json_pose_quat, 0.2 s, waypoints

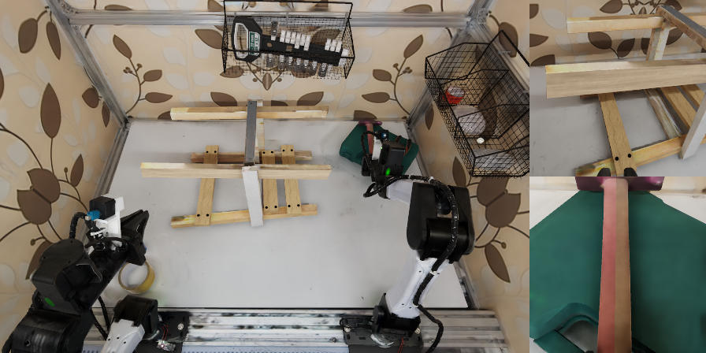R 514 -359 72, 82 -12 -56, -8 -99 10, 20. L 170 260 313, 92 -25 -29, -24 -97 6, 5. Camera -98 -1 873, 55 1 -83, 2 -100 0
{"right": {"position": [0.514, -0.359, 0.072], "rotation": [0.062, 0.882, -0.013, 0.466], "gripper": 0.020}, "left": {"position": [0.170, 0.260, 0.313], "rotation": [0.097, 0.800, -0.078, 0.586], "gripper": 0.005}}

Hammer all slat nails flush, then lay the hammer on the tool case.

{"right": {"position": [0.512, -0.360, 0.065], "rotation": [0.063, 0.886, -0.012, 0.459], "gripper": 0.000}}
